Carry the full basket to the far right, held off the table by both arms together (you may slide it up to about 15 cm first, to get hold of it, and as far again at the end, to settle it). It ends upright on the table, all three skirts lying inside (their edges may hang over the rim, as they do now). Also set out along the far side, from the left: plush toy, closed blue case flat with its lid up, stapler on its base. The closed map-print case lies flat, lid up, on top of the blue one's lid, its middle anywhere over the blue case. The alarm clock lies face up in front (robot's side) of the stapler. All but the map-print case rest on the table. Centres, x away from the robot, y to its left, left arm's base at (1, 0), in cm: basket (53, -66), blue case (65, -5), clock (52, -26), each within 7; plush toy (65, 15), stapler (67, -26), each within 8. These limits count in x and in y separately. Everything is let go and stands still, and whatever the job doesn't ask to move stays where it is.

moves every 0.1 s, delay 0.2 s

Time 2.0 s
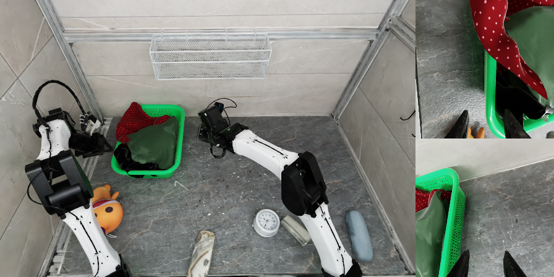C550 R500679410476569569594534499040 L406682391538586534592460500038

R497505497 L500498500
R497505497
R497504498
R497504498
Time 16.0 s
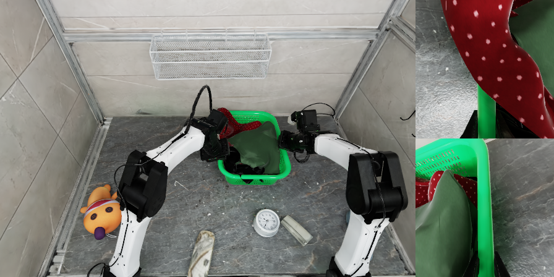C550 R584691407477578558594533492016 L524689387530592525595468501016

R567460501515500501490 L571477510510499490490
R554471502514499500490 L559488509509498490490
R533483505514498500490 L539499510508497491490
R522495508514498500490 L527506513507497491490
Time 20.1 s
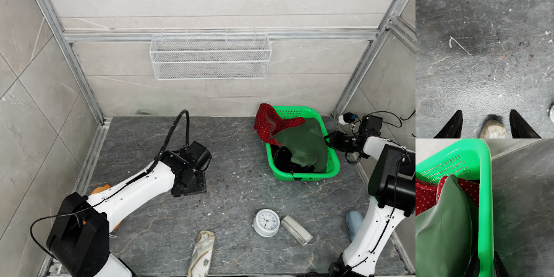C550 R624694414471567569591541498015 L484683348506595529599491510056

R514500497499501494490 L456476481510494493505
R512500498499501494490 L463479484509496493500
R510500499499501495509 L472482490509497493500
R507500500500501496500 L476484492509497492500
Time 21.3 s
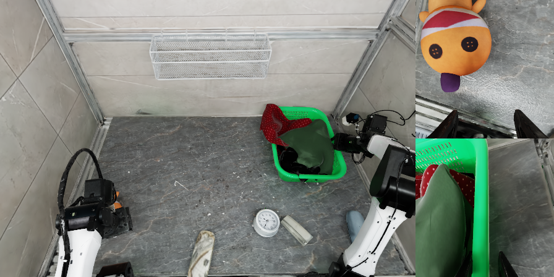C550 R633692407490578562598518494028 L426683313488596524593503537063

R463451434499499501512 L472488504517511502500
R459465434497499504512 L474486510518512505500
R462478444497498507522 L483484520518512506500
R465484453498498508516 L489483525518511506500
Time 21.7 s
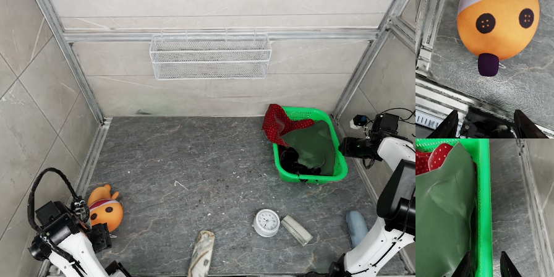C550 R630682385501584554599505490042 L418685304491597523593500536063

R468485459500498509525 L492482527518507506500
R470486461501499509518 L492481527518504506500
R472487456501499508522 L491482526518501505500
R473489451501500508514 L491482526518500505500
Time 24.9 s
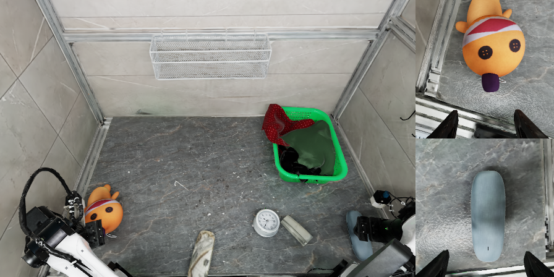C550 R629693317504596527599500484086 L415681311488591538595501530063

R504518506 L504518507
R505528510 L504530511
R507533514 L502538513
R510531515 L496535514501497500500
R512528514501501497500 L491530515502496501500
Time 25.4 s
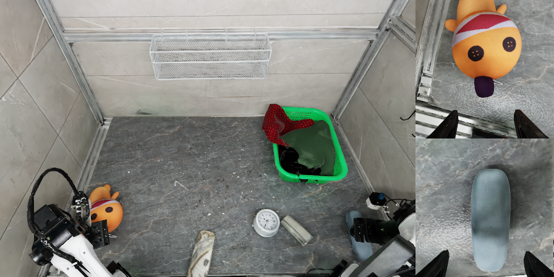C550 R628702319501597525599502486086 L418689314491592537597499526063

R512524513502502496500 L489526514503496502500
R511523512501501496500 L490525514502497502500
R509515509501501496500 L492517510502498502500
R509507506501501496500 L493510507502498502500
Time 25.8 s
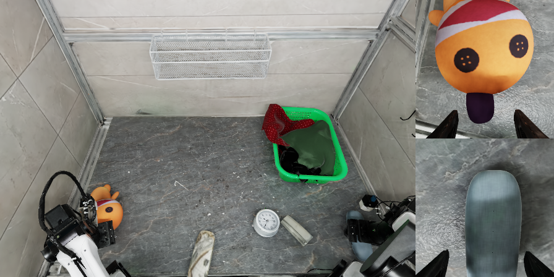C550 R629710322502597526599502486086 L417697317491592537596499527063

R508502503501502496500 L494505504502498502500
R506501502 L497505501
R504502500 L499506500
R503501499 L500506499
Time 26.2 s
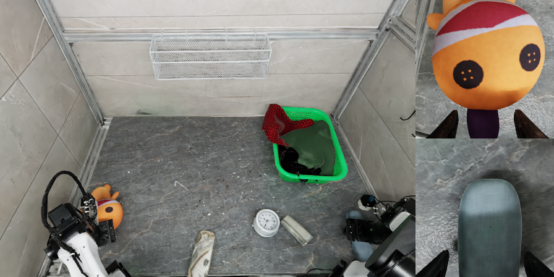C550 R630711323504596528599500485086 L416698319489592538596499528063

R502502499498500499460 L500505499500499500460
R501502499498500500460 L500503499500499500460
R501502499498500500460 L499501500500500500460
R501501499499500500460 L500500500500500500470
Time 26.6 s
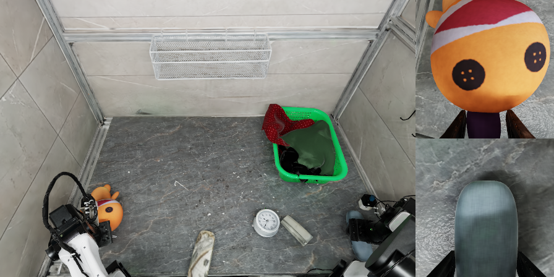C550 R631712324505596527599499485061 L416700318489592538596499529030

R501501499499500500460 L500500500500500500472
R500501499499500500460 L500500500500500500473
L500500500500500500474
L500500500500500500474
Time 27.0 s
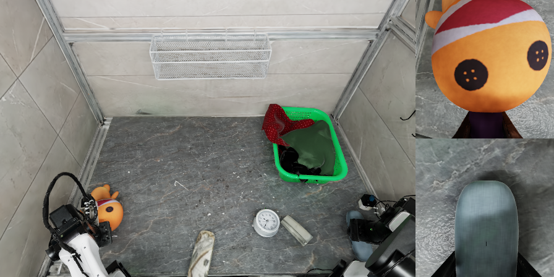C550 R630711323505596527599499485061 L416699318489592538596499529026

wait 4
R495490496 L500487500
R491478493 L500475500
R479460491 L499459514
R469445491 L498447530501501501490
R451447498501499501490 L497460554501502500490
R435458501499499503490 L496481568
R427474501497500505490 L493497577499498499490
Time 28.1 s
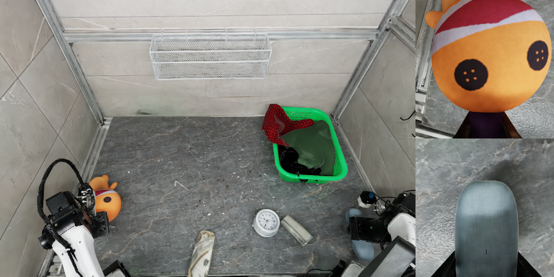C550 R620697324507595529599495490061 L416686329491592538597500524026

R432480500496504505490 L489496584502497501490
R440481504498509503490 L485488591507497504490
R444479510500511501490 L485484596509498504490
R450481514502512500490 L487488595508499503490
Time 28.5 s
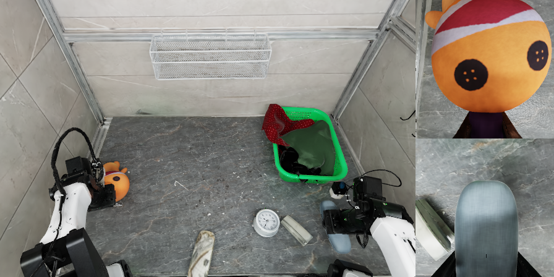C550 R594692325501597525600499503061 L415690354495594532598498522026

R457483516503513500490 L488491593506500503490
R465487516503512501490 L490493589504500502490
R467487517505510501490 L492494586503501502490
R457486523506508502490 L494497575
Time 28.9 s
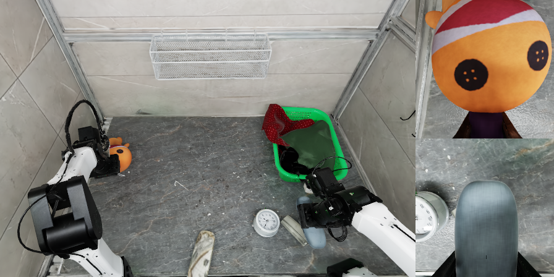C550 R579690327503598521600496501061 L412689384493593536598499520026

R445487528506505502490 L495501563501501501490
R440489531506504503490 L496510544
R441491531507504503490 L496517531500500500490
R451492528507504503490 L497521518
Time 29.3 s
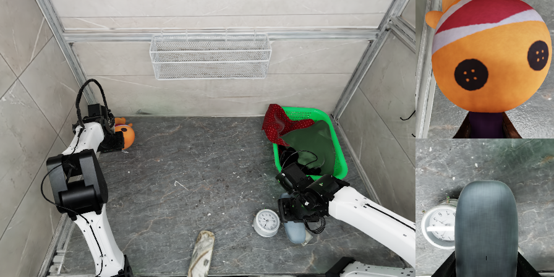C550 R561690333505598520600495502061 L410691404493592539598499518026

R458492525507504503490 L498520514
R458494526506503503490 L498514515
R453496527505501503490 L498510515504500501490
R440501533505500503490 L498505513504500501490
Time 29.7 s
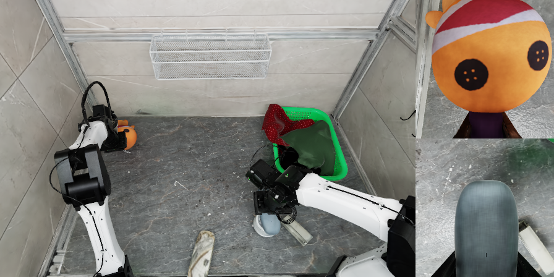C550 R546691339504598522600495501061 L409698406494593537598499519026

R431505536505499503490 L499504510
R427509539505498503490 L500504507
R428511540505498503490 L500505505
R438511537504499502490 L500505505
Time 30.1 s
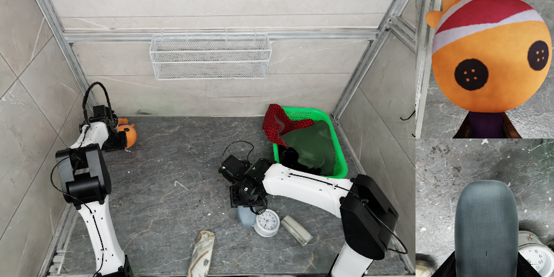C550 R527696347503597522600496504061 L409698408493592539598499519026

R447510535504499502490 L500505504
R466512529504500502490 L500505504
R482514525503500501490 L500502503
R494514519503500501490
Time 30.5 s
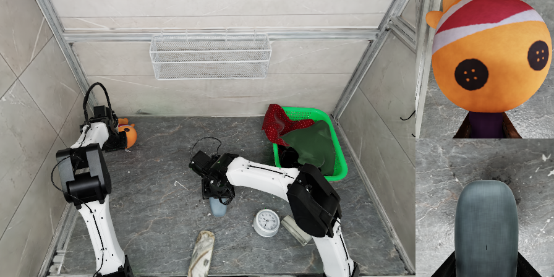C550 R507704358500597524600499507061 L409699409493592539598499519026

R497513519504500501490
R497509517504500502490
R499508516504500502490
R502505514503500501490
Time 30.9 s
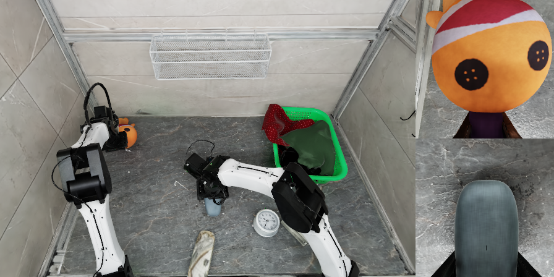C550 R505710360500597524600498507061 L409699409493592539598499519026

R504502511
R505500509
R505500508
R505500507
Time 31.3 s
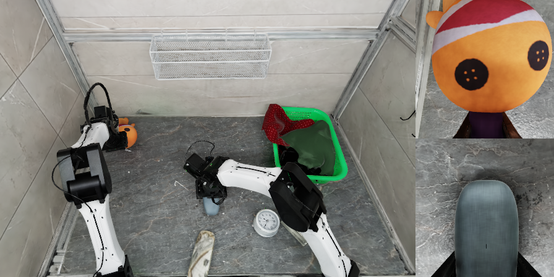C550 R504711361498597526600500507061 L409699409493592540598499519026

R506499507
R505499507
R504499504
R501499502
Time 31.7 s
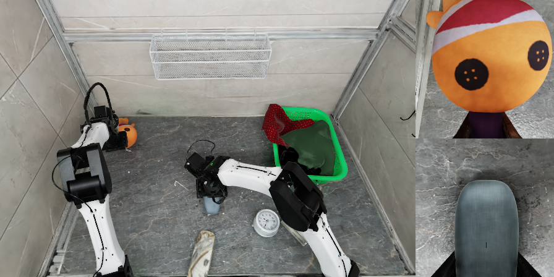C550 R505711363499597526600500507061 L409699409493592540598499519026

hold
hold
hold
R499499499500500500532 L500499499499501500532
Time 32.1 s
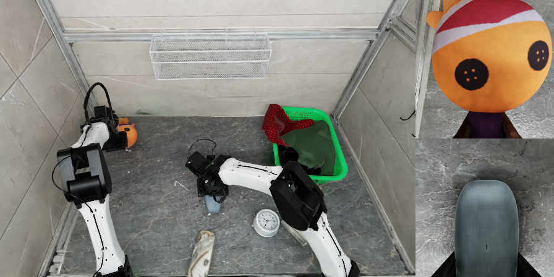C550 R505711363499596527600499507061 L409699409493592539598499519026

R499499499500500500532 L500498500500500500532
R500498500500500500527 L500498500500501500526
R500498500
R500487494 L501490494499500500500
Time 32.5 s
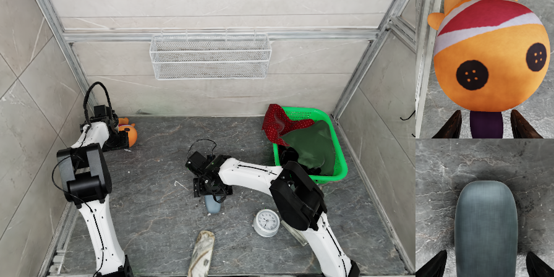C550 R505711363499596527600499507092 L409699409493592539598499519056

R500477488 L502480489
R507458478500499500500 L509462478
R512439468500498500500 L515443470500500501500
R533438461503493502500 L538444462503501501500
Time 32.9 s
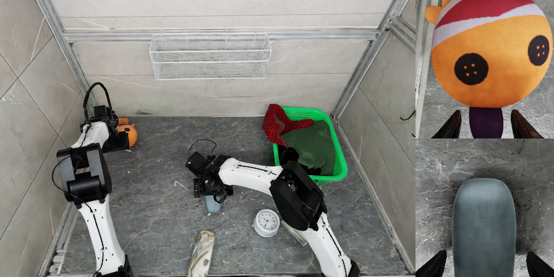C550 R507708360501597525600497508092 L410697406494593536598499519056

R554449458506490503500 L557458457504502501500
R566470461506488502491 L570482453503502500506
R558480470507486503491 L570494460504501500506
R541484484508487505485 L555497469505499500510
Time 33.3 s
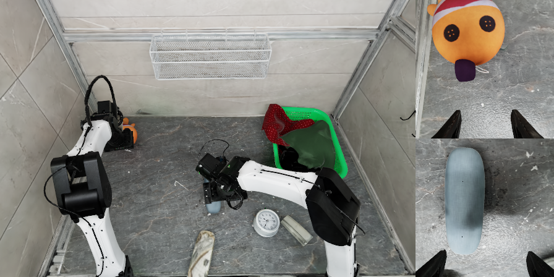C550 R522696346500596527599496516088 L426685394495593537599500514059

R532486488507488506490 L544493476507497500507
R532487486507488506484 L534490482508496500510
R537489482507487506488 L528491484508496500507
R541491478506486506489 L535493480508497500511
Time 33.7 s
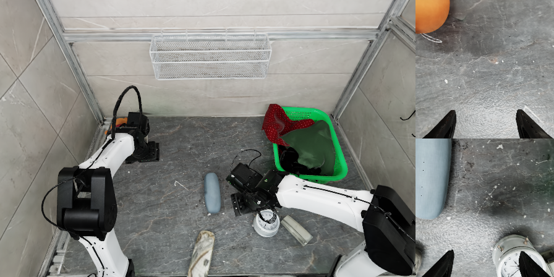C550 R538693340495594532597497526069 L446687384496593538599500510071

R539491478506486506495 L544496475507498500508
R533493480505486505500 L548497473507498500507
R529495480504486505500 L545496475507497500500
R538499475504484504500 L534497480507495500500
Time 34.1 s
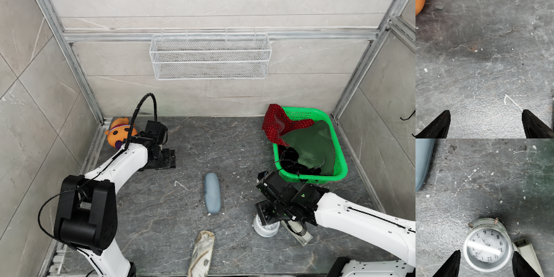C550 R555691333487592538593498536059 L464687375497591541600500507084

R549502468504483504500 L527497483507495500500
R552504464504481503500 L531499480507495499500
R547505463503479502500 L539501475507496499500
R533507466501478502500 L551503470507497499500
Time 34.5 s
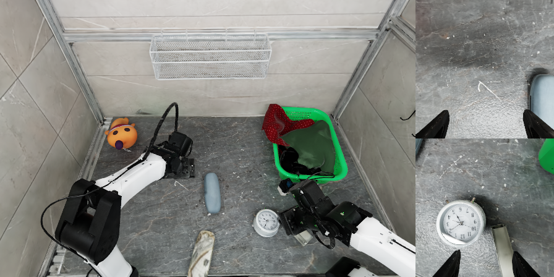C550 R572690328483588544591497541059 L475689370496590543600501506085

R521509468499477502500 L556505468507497499500
R502508475498478503500 L550509471506495499500
R489504483499480504500 L543513475505494500500
R482501489500483505500 L531509484505493500500
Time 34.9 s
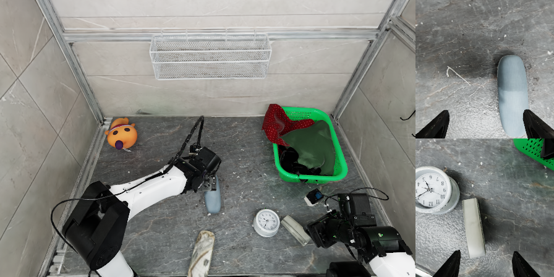C550 R586691320481588543587495549059 L499692356499588547600501501085

R486500493501490505500 L525502491506494499500
R488500495501493505500 L511497498505494499500
R490500496501495505500 L501496502504495500500
R491499497501497505500 L495497504503495501500
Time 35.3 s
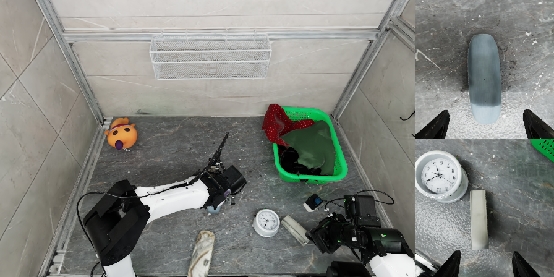C550 R584692319475588541582496557059 L508694352499587550600500502085

R494499499500499503500 L494498504503497501500
R497499500 L494499503502497501500
L494499503502498501500
L495499502
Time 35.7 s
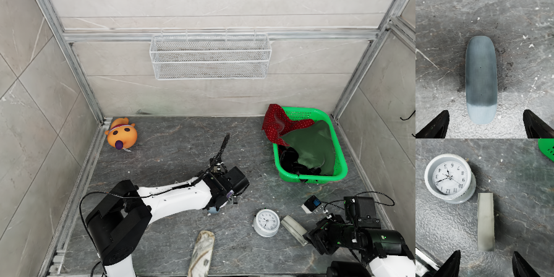C550 R582691318472587541580498559059 L508694352498586551600500504085

L496500501
L497500500
L497501500
L498501499
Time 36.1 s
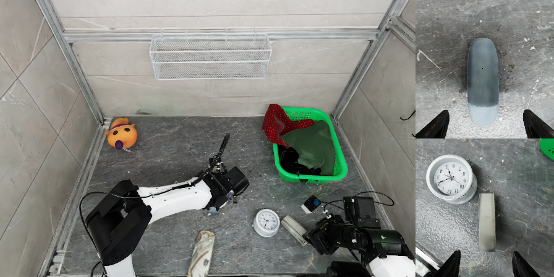C550 R582691318472587541581499559059 L508693353497585552600500505085

L498501499
hold
hold
L500498501
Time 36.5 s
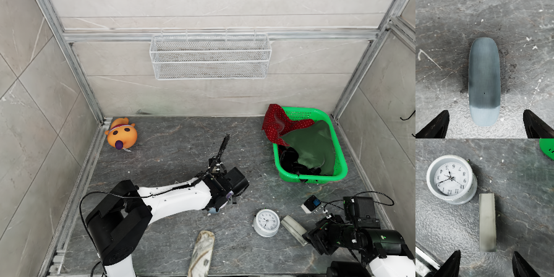C550 R582691318471587541581499558059 L507694352496586552600501506085

L500498501
L500498500
L500498500
L500498500
R499513504501499500500 L500507505
R497527508501498500500 L499517511
R495539510 L499528517500500500500
R495540514 L501537521
R495532518504500500500 L503542519
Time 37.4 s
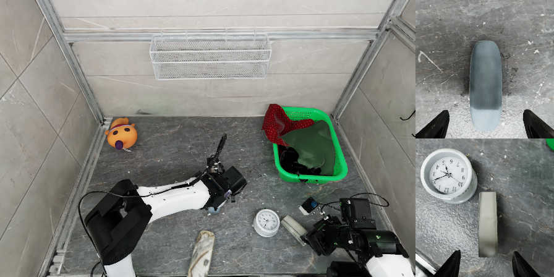C550 R581699318471588537580501560059 L505695356497585553600499508085

R496527521506501500500 L504540517498502501500
R498513519507501500500 L506534515499503500500
R500503516507502500500 L507531514499503499500
R500495514507501500500 L506524508498503500500
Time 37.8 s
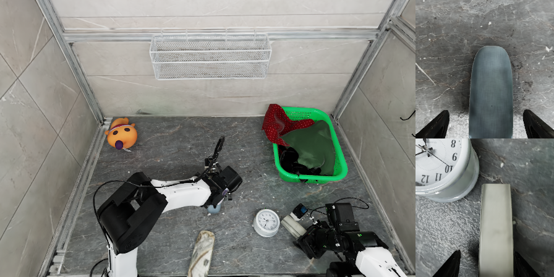C550 R579711319470589534579503561059 L504705362495584553600500510085

R500496509505501500500 L505519503497503500500
R500498505 L505514499497503500500
R501499503 L505512498497503500500
R501500501501500500460 L504512498497503501500
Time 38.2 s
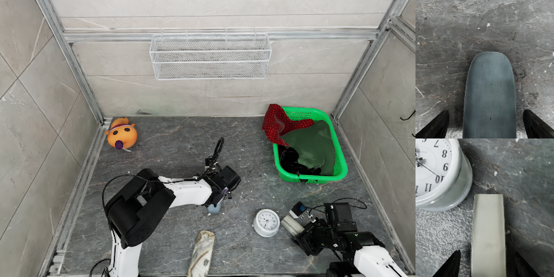C550 R579710323471587540580499561059 L505708364496584554600499509085

R500500500500500500460 L503513497497503501500
R500501499500500500460 L502512497497502501500
R500501499500500500472 L502508498
R500501499500500500472 L501503499
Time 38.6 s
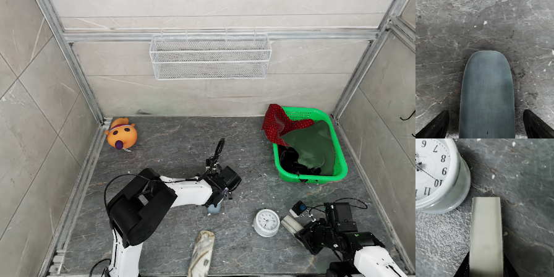C550 R579710323471587541580499561029 L506711364496585553600500508085

R500501499499500500472
L500499500500500500460
L500499500500500500460
L500499500500500500460
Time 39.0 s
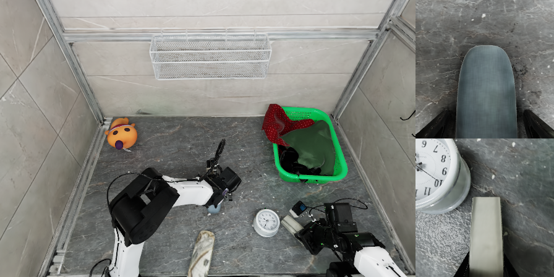C550 R579710323471587541580498561029 L506712364496585552600500507066

L500499501500500500460
L500499500500500500460
L500499500500500500460
hold
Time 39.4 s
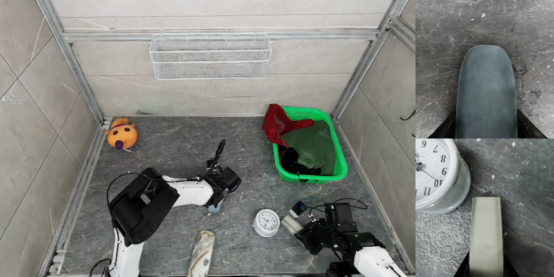C550 R579710323471587541580499561029 L506712364497585552600500507061

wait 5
R501488499 L500487500
R501475498 L500474501
R500454500 L491458512
R499437505 L484443524502501499490
R485438523504501501490 L469450544503502498490
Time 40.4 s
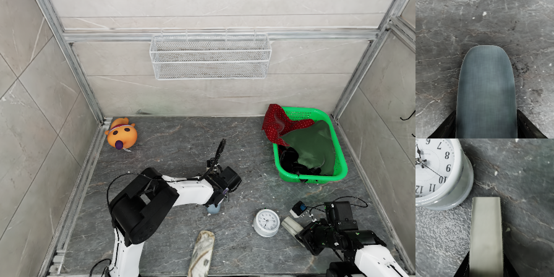C550 R579706322471588536580501561029 L505710363495587549600502506061

R473450536503502501490 L458465556503504499490
R460470551500504501490 L452485561501507500490
R457478567503509501490 L453494562501509501490
R457478578509511503490 L460497565501511500490
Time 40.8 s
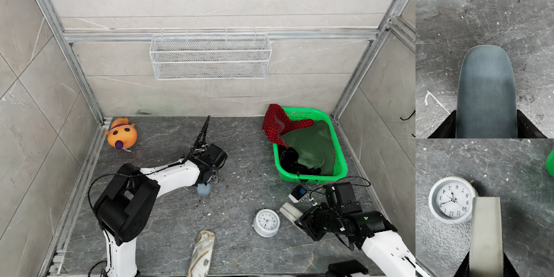C550 R570691331471590532577502563029 L487699382495587550600501509062

R458475581513511505490 L464498567502512499490
R464473573515509506490 L464497568502512499490
R467475565514507505490 L462496569503512499490
R469478559512506505490 L461496566502511499490
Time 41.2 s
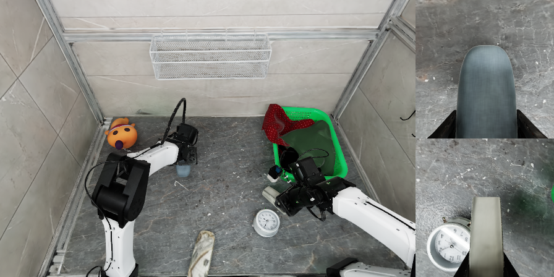C550 R559691350475590534582501558029 L471700403497587549600501504062

R469481558510505504490 L461498563501511500490
R465483565510505505490 L467501555501510500490
R462484571510505505490 L472504549501510500490
R463485568510504504490 L485513535500508499490
